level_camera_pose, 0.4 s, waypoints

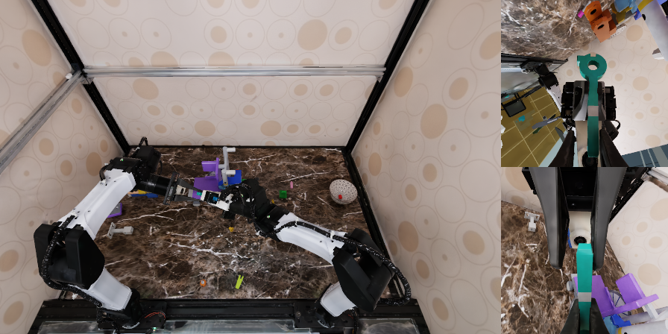R -123 659 414, -85 29 45, 26 -50 82, 10. L -164 623 398, 93 35 -7, 25 -47 85, 24. Camera 888, 1 77 64, 100 -1 0
R469665353415529545526450582010 L459656350593535493525453585024

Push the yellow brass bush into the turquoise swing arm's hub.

R469665353416530545526450583003 L460657351593537495525450583024
